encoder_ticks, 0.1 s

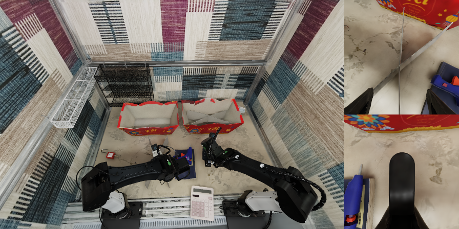R joints 38 76 41 -25 20 37, 278 -163 87, 56 1 -83, -6 -100 -5, 26. L joints -66 87 59 -62 -41 -92, 204 121 130, 60 27 -76, 44 -90 2, 78. Camera -106 46 903, 64 0 -77, -1 -100 -1
2486,2918,2515,1761,2279,2472,26,1298,3038,2721,1337,1580,997,78

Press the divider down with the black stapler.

2489,2967,2474,1827,2302,2476,22,1298,3038,2721,1337,1580,997,78
